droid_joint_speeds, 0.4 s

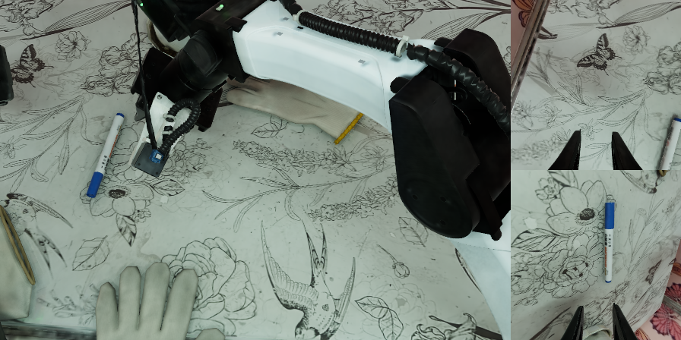R joints 50 133 114 -42 -15 -117, 323 162 87, 8 53 -84, 13 83 54, 26. L joints 9 78 49 -27 -4 -4, 337 374 116, 54 15 -83, 26 -96 0, 28. Camera -108 -5 703, 51 4 -86, 7 -100 0

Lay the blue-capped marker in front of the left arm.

done
